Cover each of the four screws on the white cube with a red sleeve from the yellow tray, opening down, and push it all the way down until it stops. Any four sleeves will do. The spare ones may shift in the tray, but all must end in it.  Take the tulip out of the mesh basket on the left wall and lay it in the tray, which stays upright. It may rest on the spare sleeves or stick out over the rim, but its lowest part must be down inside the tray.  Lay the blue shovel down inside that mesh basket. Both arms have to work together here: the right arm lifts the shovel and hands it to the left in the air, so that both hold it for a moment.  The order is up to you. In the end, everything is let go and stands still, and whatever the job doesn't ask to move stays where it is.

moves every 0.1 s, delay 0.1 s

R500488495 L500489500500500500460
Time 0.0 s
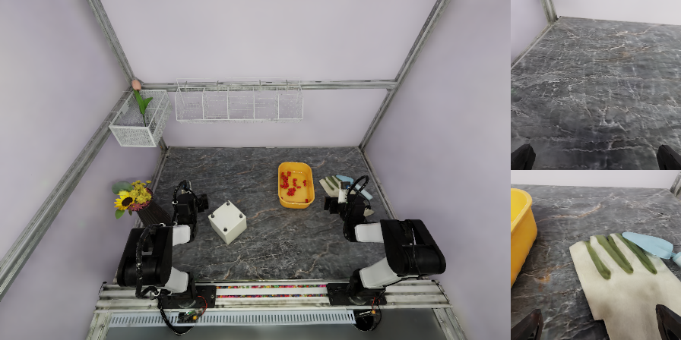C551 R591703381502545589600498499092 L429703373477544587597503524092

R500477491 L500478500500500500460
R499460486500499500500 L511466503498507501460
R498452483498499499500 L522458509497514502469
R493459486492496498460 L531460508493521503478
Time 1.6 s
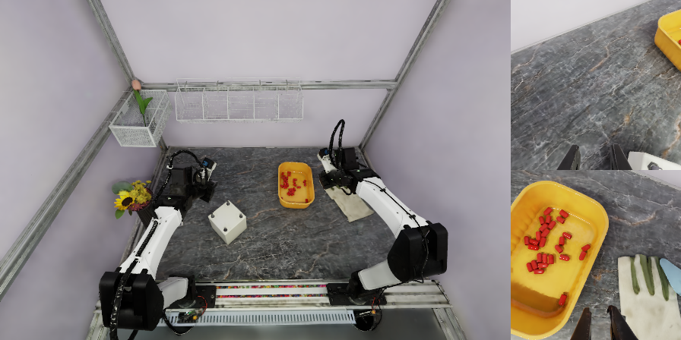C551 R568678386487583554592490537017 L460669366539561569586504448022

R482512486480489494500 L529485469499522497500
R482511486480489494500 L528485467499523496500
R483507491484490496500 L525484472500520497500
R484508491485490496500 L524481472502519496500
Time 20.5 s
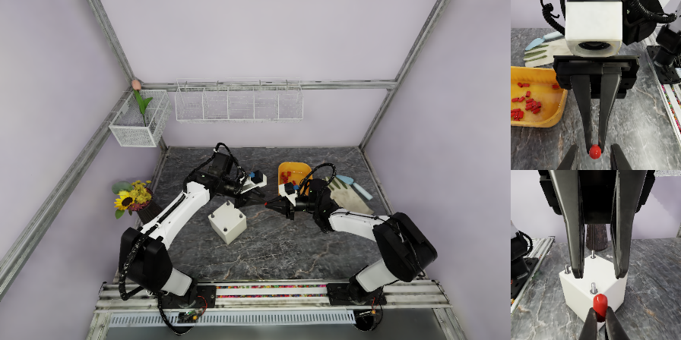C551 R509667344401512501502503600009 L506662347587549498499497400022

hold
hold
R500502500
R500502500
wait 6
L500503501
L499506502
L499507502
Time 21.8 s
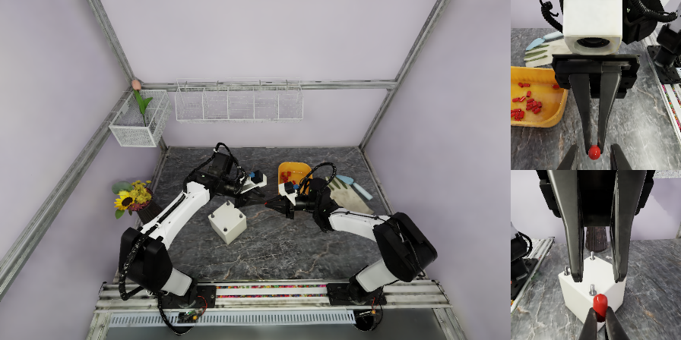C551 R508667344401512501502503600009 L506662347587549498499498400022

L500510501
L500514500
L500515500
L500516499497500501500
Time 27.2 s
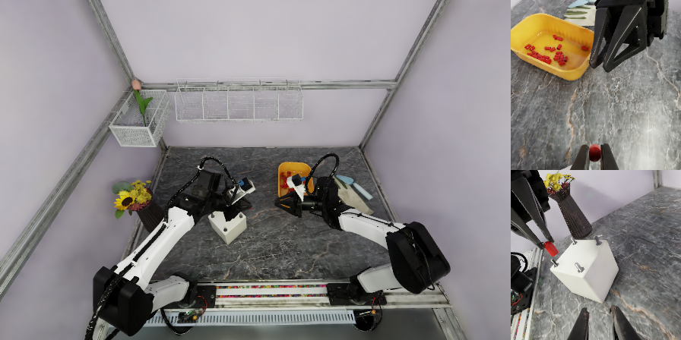C551 R519672352405526516526544586021 L490667342571563531543496410008

R513502514474516495500 L462518503496470512500
R514503514474516495500 L469521503496474511500
R514502514475517495500 L476523502497478510500
R514502513476518495500 L487528502498485508500
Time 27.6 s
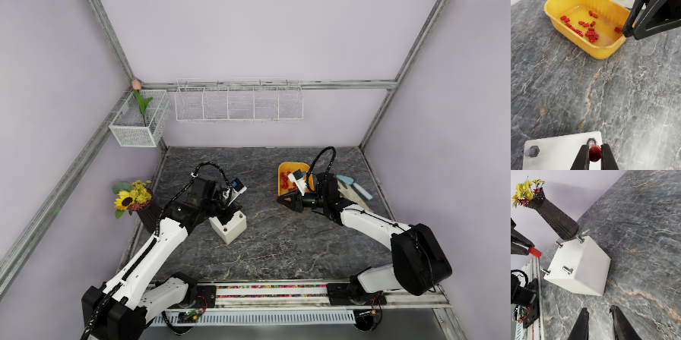C551 R521673357409536521540562568021 L483671342557570544563497423008

R514503513476519495500 L495529503500489506500
R515503513477520495500 L497520505502493503500
R515502514478521495500 L498510508504494502500
R516502514478521495500 L497502509504495501500
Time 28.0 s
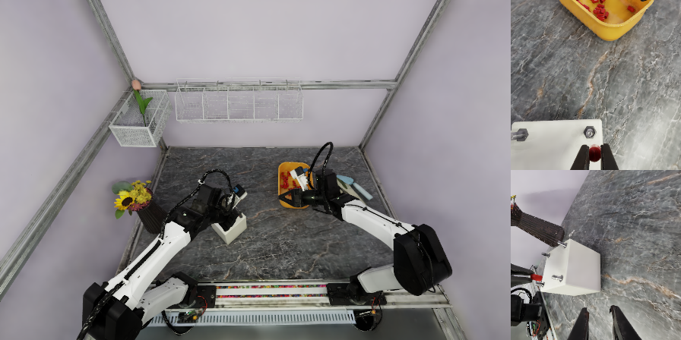C551 R524675361415546527553572545021 L482677340551574544568497427008

R516503514478521495500 L497501508504496501500
R516505515478521495500 L497502506503497501500
R516508515477521494500 L497502505503498502500
R516511514476521494500 L497503504503498502500
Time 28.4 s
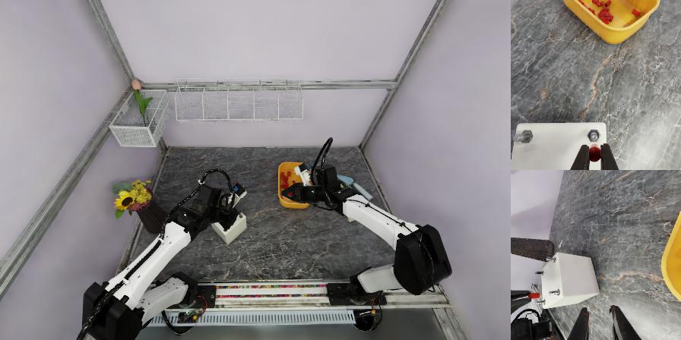C551 R527675366423555532562576520021 L482677342550573547569499428008

R517512513476521494500 L498503502
R517511512477522493500 L499502501
R517511512478522493500
R517511512479523492500 L500498500
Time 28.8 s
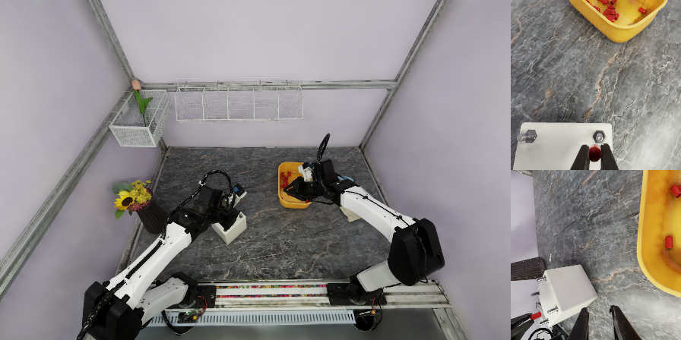C551 R531678371432566532568573492021 L482678342548573549570501429008

R518511512480524492500 L500498499
R518511512481525491500
R518511511482525491500
R518511511482525491500
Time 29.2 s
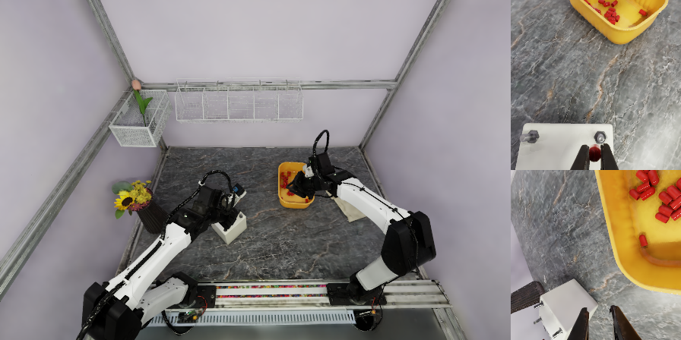C551 R535680376444576534568565465021 L482678342548572549571501429008

R519511510482525490500
R518511510482525490500
R518511508482525490500
R518512507482525489500
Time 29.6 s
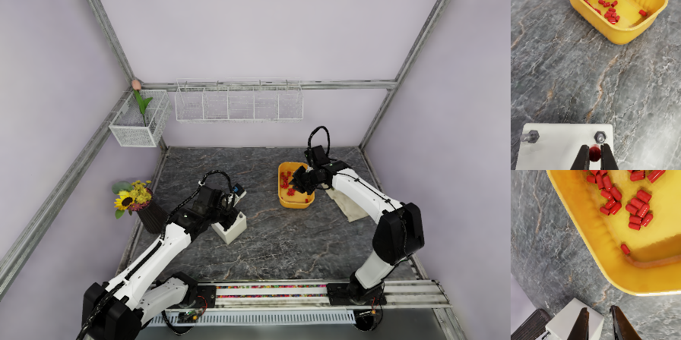C551 R540683381457585532561553441021 L482678342548572549571501429008

R519512506482525489500
R519512505484526488500
R520512504486526487500
R521512504487527485500
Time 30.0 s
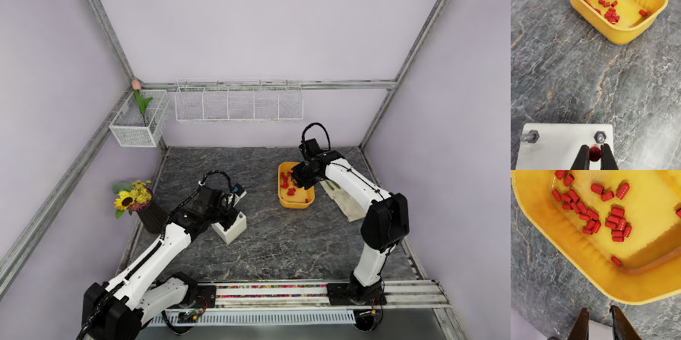C551 R544685385471592528549539422021 L482678342548572549571501429008

R521512505488527484500
R522512506489527483500
R524512505489527483500
R525511504488527482500
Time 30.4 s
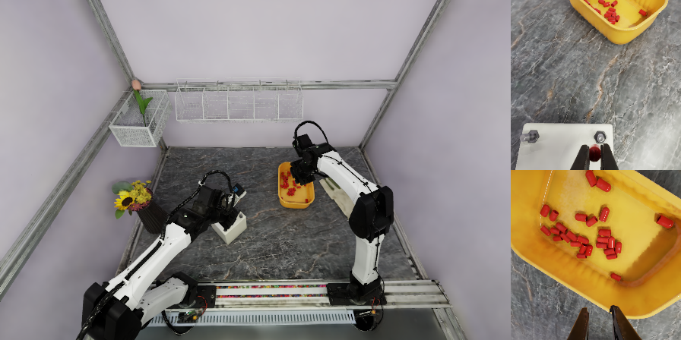C551 R548687390488596525533528410021 L481678342548572549571501429008

R525511502488527482500
R526514501488525483500
R527517498489522484500
R524515493490516486500
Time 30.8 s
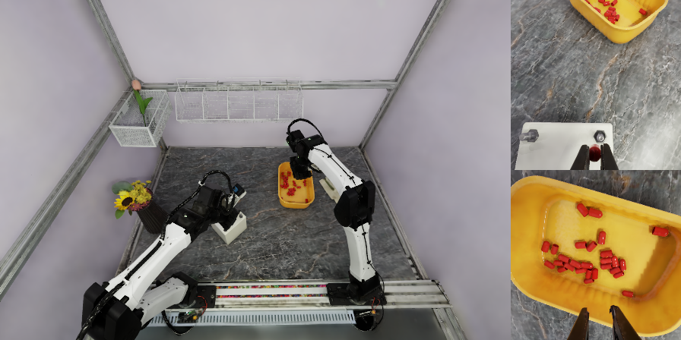C551 R552690395503598519514519403021 L481678342548573549571501429008

R522515493492510489500
R519514493494506491500
R517513496495504493500
R517514498496504493500
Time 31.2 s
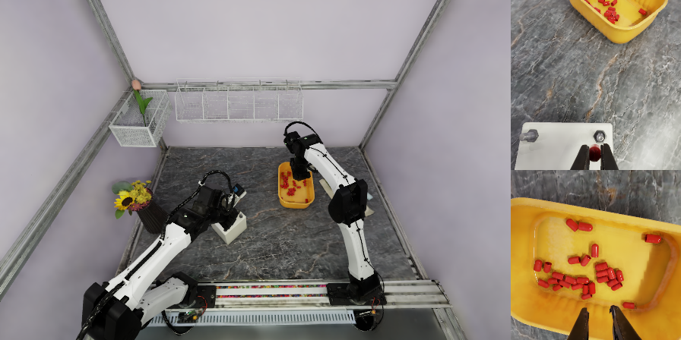C551 R554692395509598516509515401021 L481678342548573549570501429008

R517517499496504494500
R516518500496503494500
R515518500496503494500
R514517500496503494500
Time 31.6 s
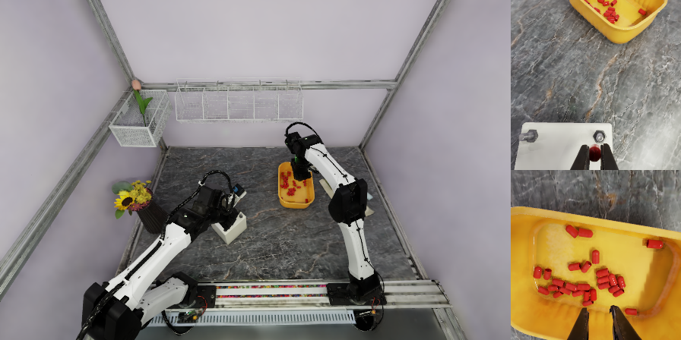C551 R555694396510598515507514401021 L482678342548573549570501429008

R513515498496502494500
R512512497496502494500
R512510497496502494500
R512510496496502494500
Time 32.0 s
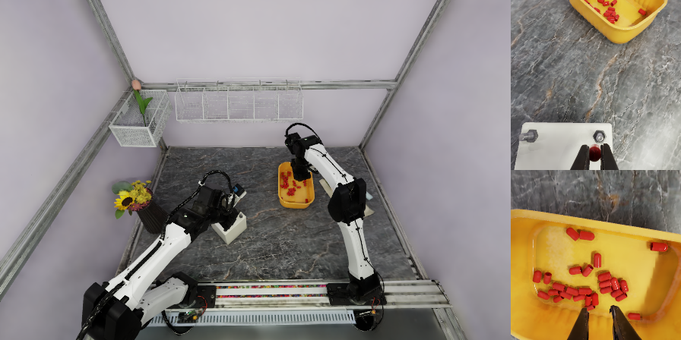C551 R556696396510598514507514401021 L482678342548573549570501429008

R512509496496502495500
R512506496497502495500
R511505496497502495500
R508505495497501496500
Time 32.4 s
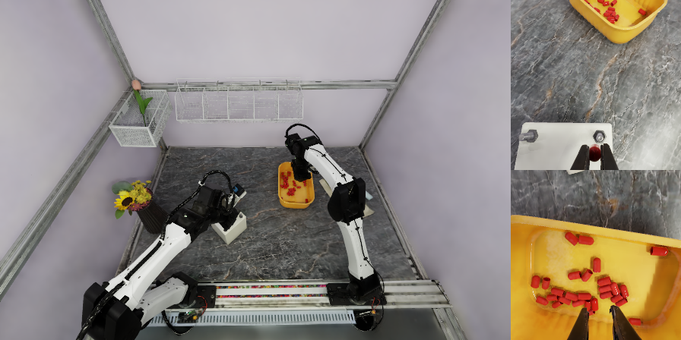C551 R558697397513598513506513401021 L482678342548573549570501429008

R505504496498501498500
R502502497
R501500498
hold
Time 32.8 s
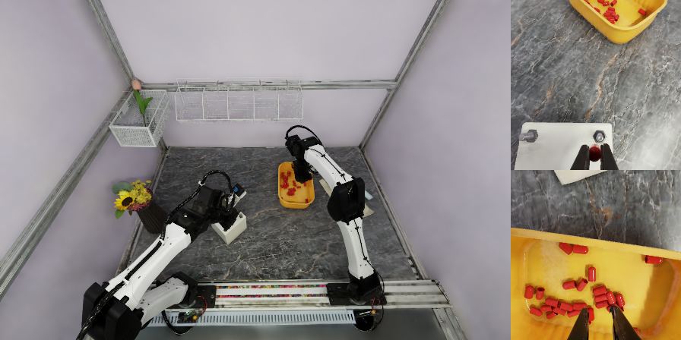C551 R559699395515598511505510401021 L482678342548573549570501429008

R499497500
R499497500
R499497500
R499496501
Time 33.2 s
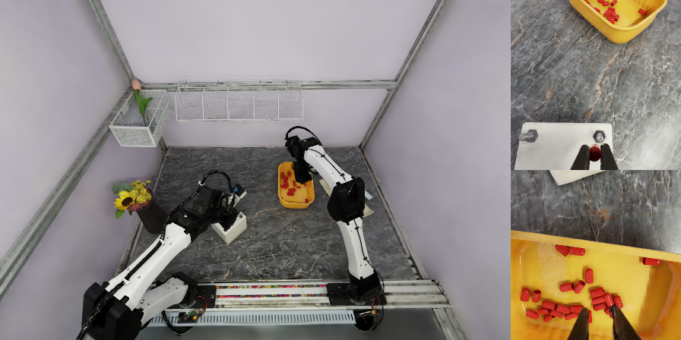C551 R559699395516598510505509401021 L482678342548573549570501429008

R499495502
R499495502
R499494502
R499495502
R499495501
R499495501
R499495501
R499497500
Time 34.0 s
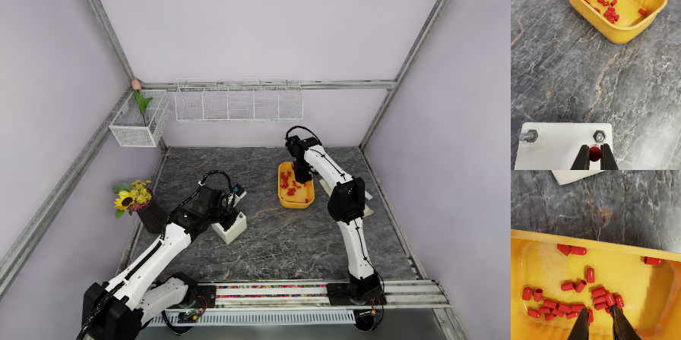C551 R559699395515598511505510401021 L482678342548573549570501429008

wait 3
R500503503 L503501501
R501508505 L505503502
R502517510501502500500 L506505503
R503524513 L506506505
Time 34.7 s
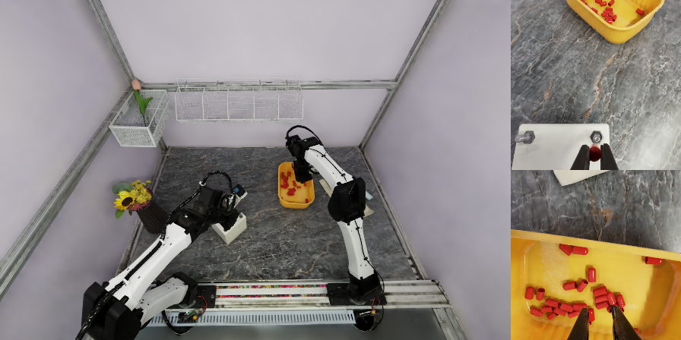C551 R559698396515598513505512401021 L483678341549572548569501428008

R502526511500502499500 L504506505
R502532507 L502506505
R501537504497501498500 L499507505
R501539503496501497500 L499507505
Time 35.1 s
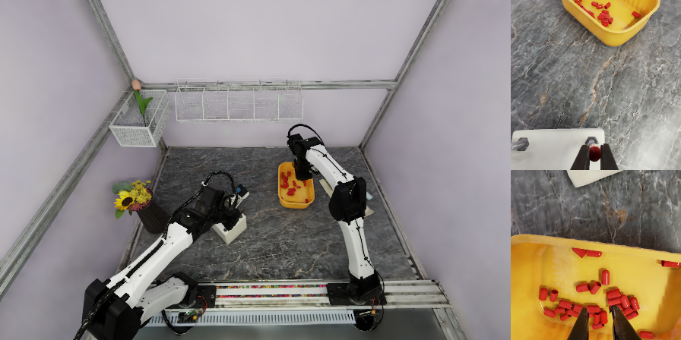C551 R560700399514598516503516401021 L484678342550572548569500427008

R501535503496501497500 L498508504
R501532502497501497500 L498508504
R502533500496501497500 L498508503
R503534499496500497500 L498508503
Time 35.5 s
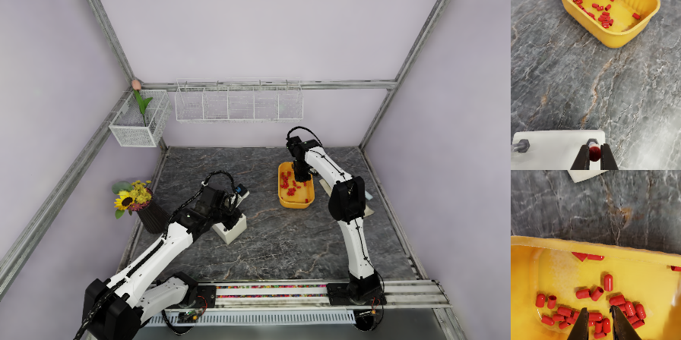C551 R560704400514598516502516401021 L484678342550571548569500428008

R502532499496500497500 L498508503
R502532499496500497500 L498508502
R502528499496500497500 L498507501
R503526499496500497500 L499503500
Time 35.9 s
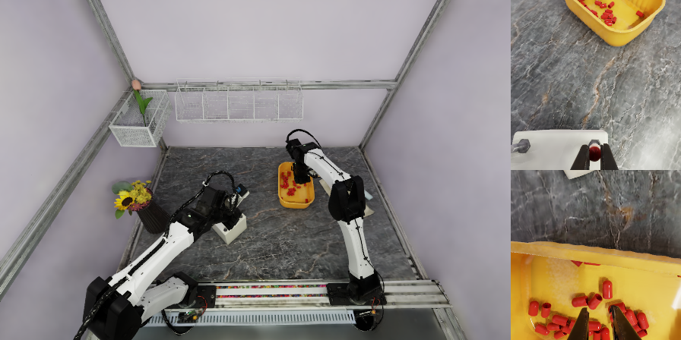C551 R559707400514598516502516401021 L484680343549572549570501429008

R503525498496500497500
R503524497495500497500
R503524497495500497500
R503523497495500497500
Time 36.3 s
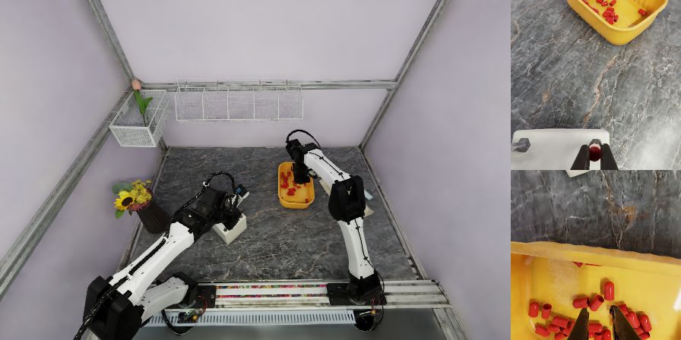C551 R559708401514598516502516401021 L484680343548572549570501429008

R503521497496500497500
R503514498497500498500
R502506499
hold
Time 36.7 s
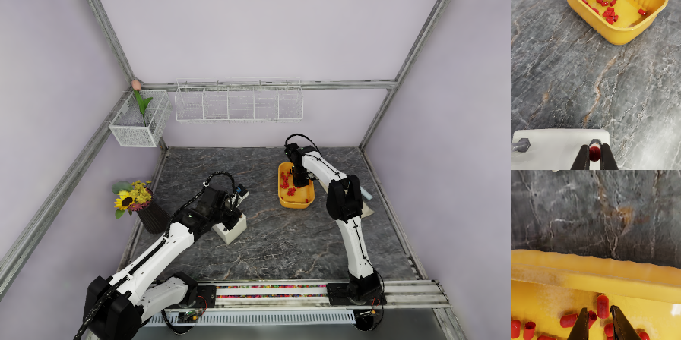C551 R560713400516598512502512401021 L484680343548572549570501429008

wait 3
L500501500
R500500501 L500502500
R500502500 L500503500
R500505500 L500503500
R499507500 L500503500
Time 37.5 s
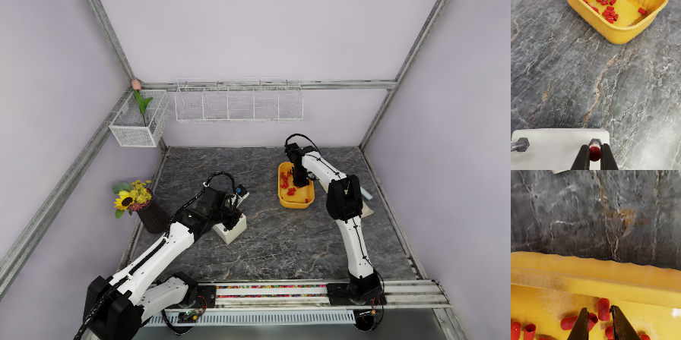C551 R560713400516598513502513401021 L484680343548573549570501429008

R499508499 L501502500
R496507499 L501502500
R494507498 L501502501
R492507497 L500502501
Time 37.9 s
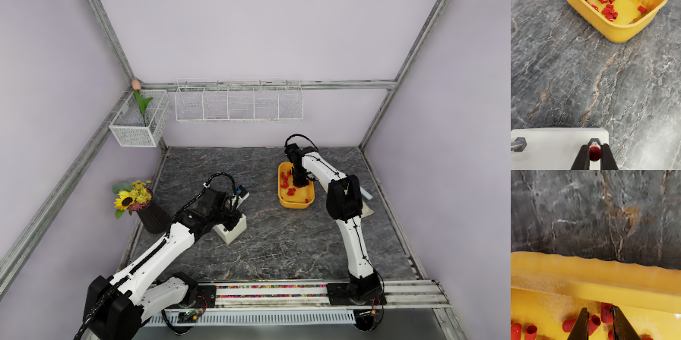C551 R560715401516598513502513401021 L484681342548573549570501429008

R490505497 L500502501
R491502498 L500503501
R492499499 L500504501
R493497500 L500505501
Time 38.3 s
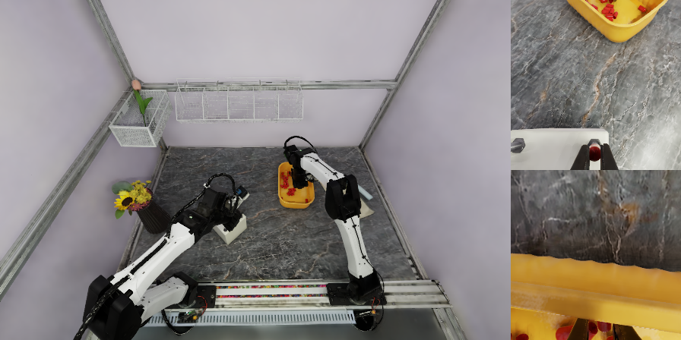C551 R559717400516598512502512401021 L484682343548573549570501429007

R495497500 L500505501
R495498499 L500503501
R495499498 L500502501
R496499498
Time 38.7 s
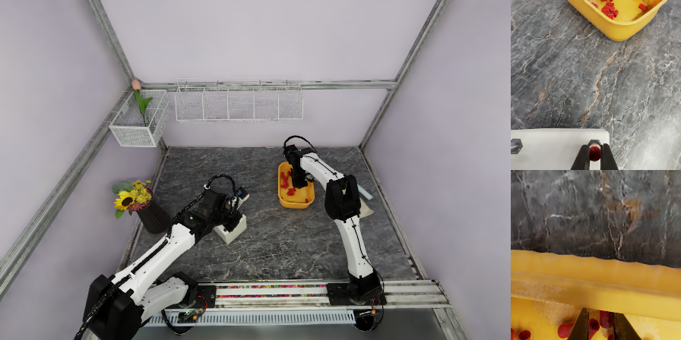C551 R559716400516598513502513401021 L484683342548573549570501429007

R497499498
R499499499
hold
hold
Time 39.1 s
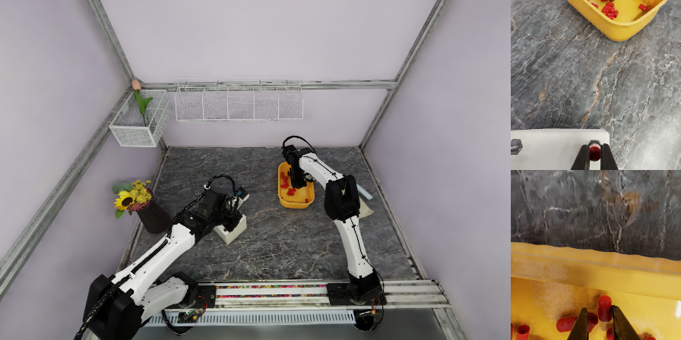C551 R558716400516598513502513401021 L484683343549572549570501429007

R501504499 L499502500
R501507499 L499504500
R501507499 L500503500
R500507499 L501503499
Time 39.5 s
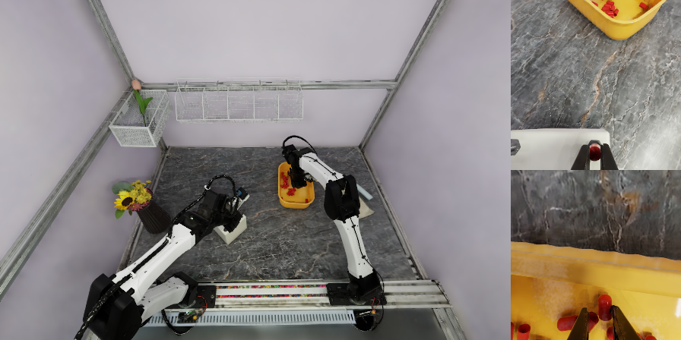C551 R558716400516598513502513401021 L484684343548573549570501429007

R500507499 L500503499
R501506499 L500505499
R501506499 L499505499
R500506499500500500495 L500504499500501500506
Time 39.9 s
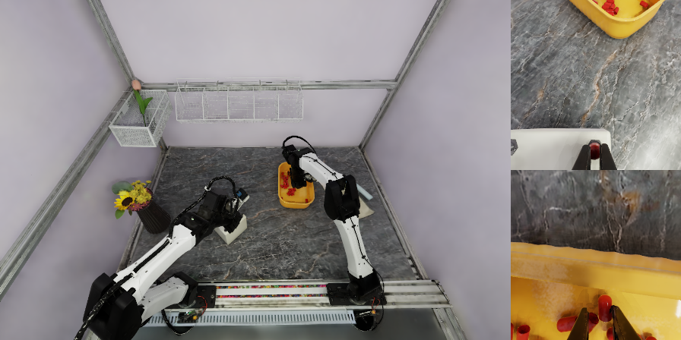C551 R558716400516598513502512401021 L484685343549572549570501429004

R500504499500500500495 L498506498499500500506
R500503499500500500491 L498507496
R500502497499500500492 L497508495498500501506
R499502496498500501494 L497508494497500501506
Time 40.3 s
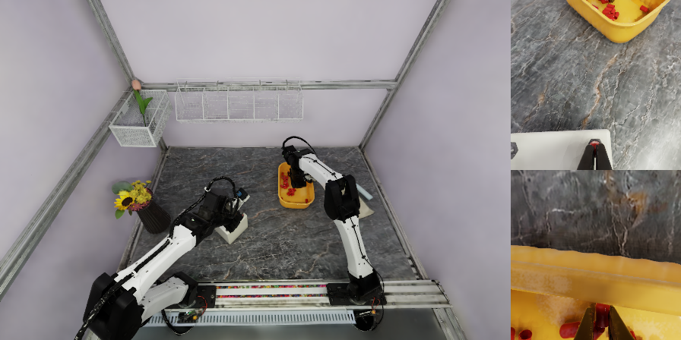C551 R558718400517598513502513401010 L485685343550570551570502429000

R498499498499500501495 L496508494497500501500
R498499499499500501495 L496507494497500501500
R499499499499500501495 L496507494497500501500
R499499499499500501506 L496507494496500502500
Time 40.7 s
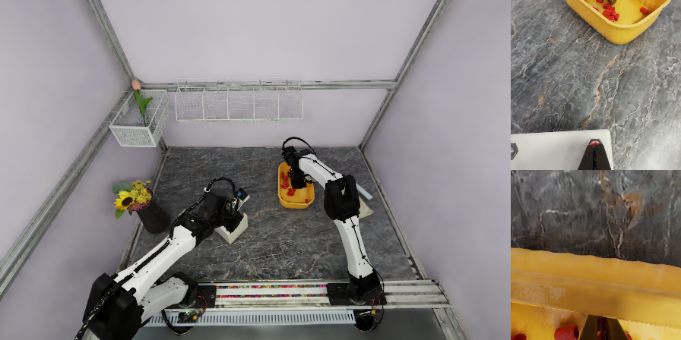C551 R558718400517598513502513401008 L485685343550570551570502429000

R499499499 L496507494496500502500
R499499499 L497507494496500502500
L497507494497501502500
L498506495497501502500
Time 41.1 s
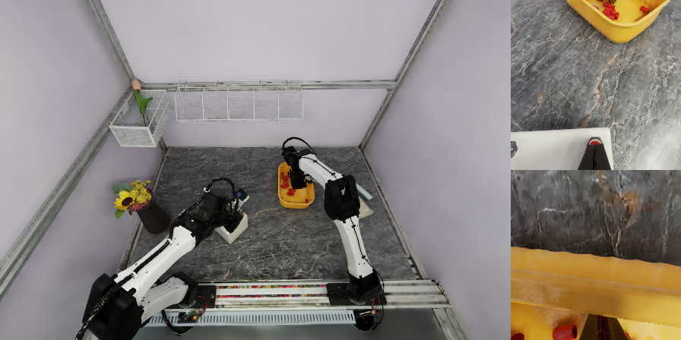C551 R558718399516598512502512401008 L484686343550571550570501429000

L499504496
R500499503 L500502498
R500499503
R501499503
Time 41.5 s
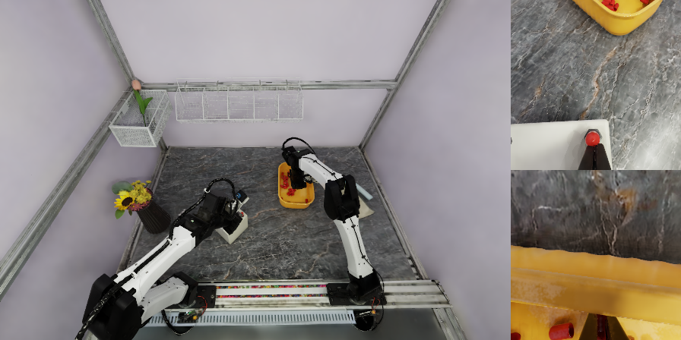C551 R558718399516598511502511401009 L483688341548574547570500429000

R501499502 L503494505503500498500
R501499502 L504490507505500497500
R501499502 L504490507505500497500
R501499502 L504491507504500498500
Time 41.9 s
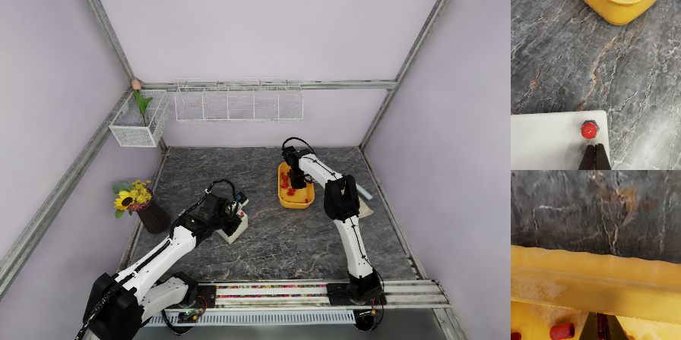C551 R558718399516598511502511401009 L483689340548575546570499429000

R501499502 L503492505504500498500
R501499502 L502494504503500499500
R501499502 L502495503
R501499502 L501496501
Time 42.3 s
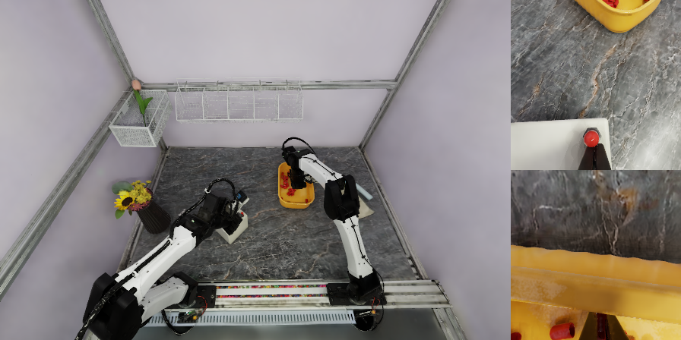C551 R558718400516598512502512401009 L484688342549573548570500429000

L500497501
L499497501
L499497501
L500497501
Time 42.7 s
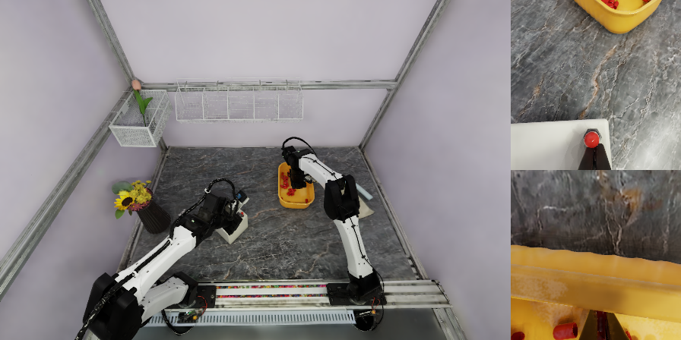C551 R558718400516598512502512401009 L484688342549573548570500429000

L500498501
L500498501
L499498501
R499492499 L498498500
R499484499 L497498498
R500469498 L497496496500500500522
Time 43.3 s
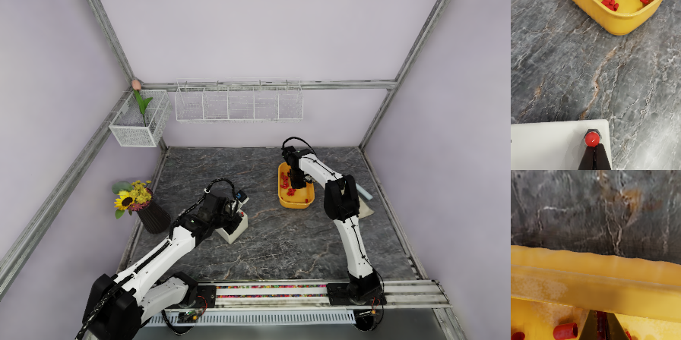C551 R558717400516598512502512401009 L483687342549572549570501429000

R501458496 L497496496499500500522
R503463494 L497498496498500501513
R506459488499498500500 L497487496
R508455483498496501500 L497476496
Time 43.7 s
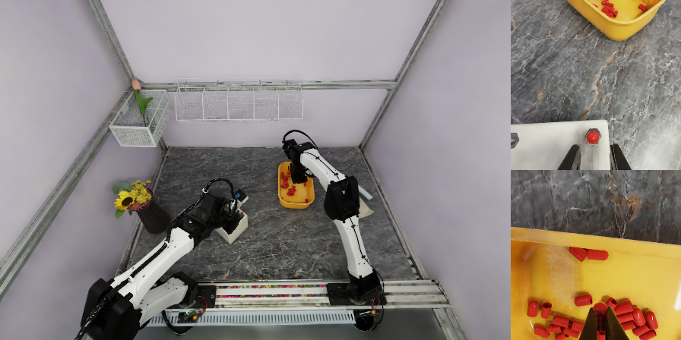C551 R557707401516598514502514401009 L483684342549571550570501429021

R503455481501490504500 L502470497498506499500
R496453482505484508500 L507472497498511498500
R490462481507479512500 L513486495497518496500
R484473485509476514500 L519496494496523495500
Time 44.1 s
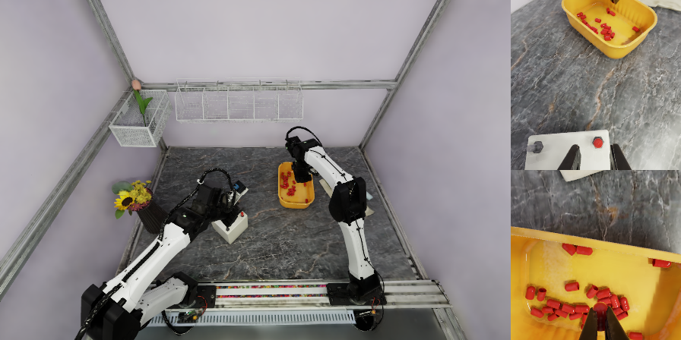C551 R559697394512598515511514402009 L485671344555567550566502425021

R479482489510474515500 L523502494496527494500
R476485493511472516500 L526500494498529492500
R475483495512472517500 L527495494500531491500
R475480495513471518500 L528492494501531490500
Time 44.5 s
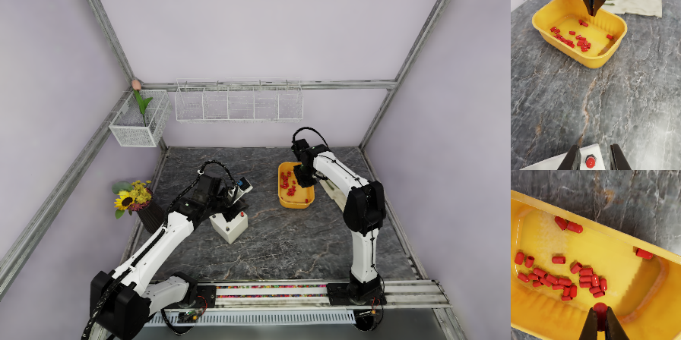C551 R555696389496598520531521407009 L490670346568564535547498412021

R474478494514471518500 L528490495501531489500
R475477494515471517500 L527491494500531489500
R477477495517472515500 L526491492499530489500
R477478495519472514500 L524491491499529489500
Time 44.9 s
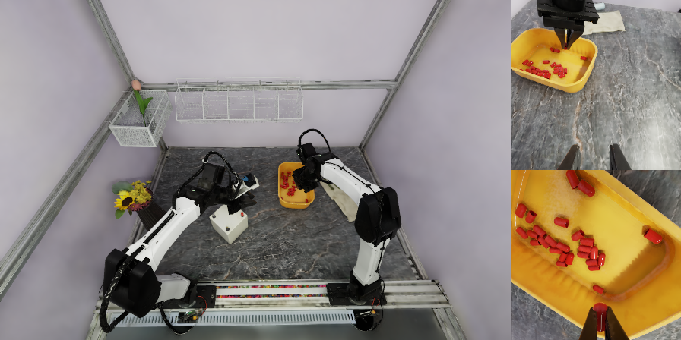C551 R549694385478594525549532419009 L498666349581556517521500402021

R478478494520473513500 L522489489498524491500
R477477495521473513500 L520487488497519493500
R477475496522473513500 L514492486495513495500
R477474496523472513500 L508499486494509497500
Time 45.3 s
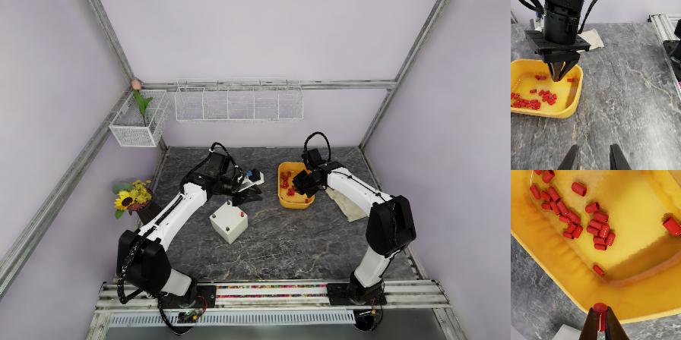C551 R544693380464589530562546436009 L504661351586550505504504400021

R477474495523472513500 L504506487492506498500
R477474494523472513500 L503508489492504499500
R478473494524472513500 L503507490493503499500
R478473493524472512500 L503507491493503499500
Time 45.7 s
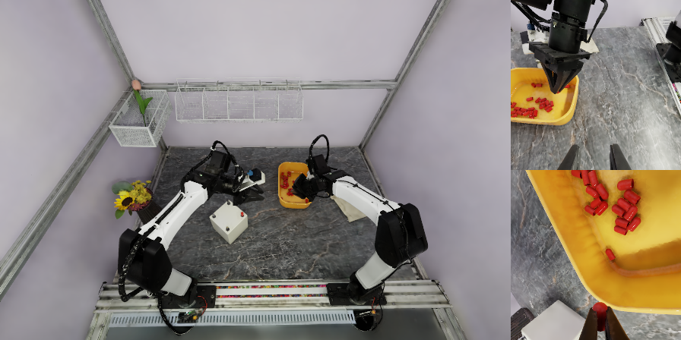C551 R539690376450580532569559459009 L504661350587549503501503400021

R478472493526473512500 L502507492493503499500
R478472493527474511500 L502507494494502500500
R479472492528475511500 L501505496497501500500
R479471492529475511500 L500502497
